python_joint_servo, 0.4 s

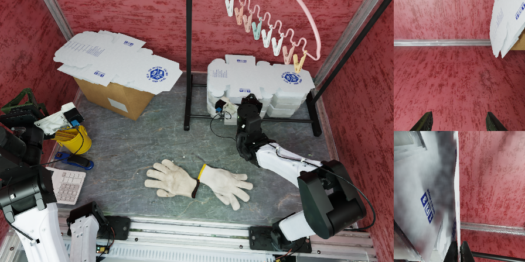R joints 28 89 45 33 39 -82, 434 -192 217, 97 -20 -15, 15 -1 99, 2. L joints 31 33 52 -19 13 90, 236 396 399, 95 30 -2, -2 0 -100, 54. Camera -88 -23 853, 50 2 -86, 6 -100 1
right.servo_j([0.489, 1.559, 0.787, 0.574, 0.681, -1.431])
right.gripper.move(0.002)
left.servo_j([0.533, 0.584, 0.904, -0.336, 0.220, 1.570])
left.gripper.move(0.054)

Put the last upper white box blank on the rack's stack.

right.servo_j([0.482, 1.574, 0.797, 0.596, 0.656, -1.430])
right.gripper.move(0.000)
left.servo_j([0.502, 0.581, 0.935, -0.345, 0.112, 1.571])
